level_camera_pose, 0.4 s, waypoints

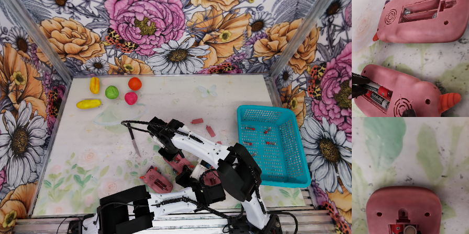R -8 805 252, 0 100 1, 64 0 77, 9. L 50 808 192, -15 59 79, 76 58 -29, 0. Camera 843, 1 88 48, 100 -1 0
R498701313500600501564500577009 L512702298485559579576558471000

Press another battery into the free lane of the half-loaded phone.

R500701312501600499565500576000 L512706297483562576575559469000
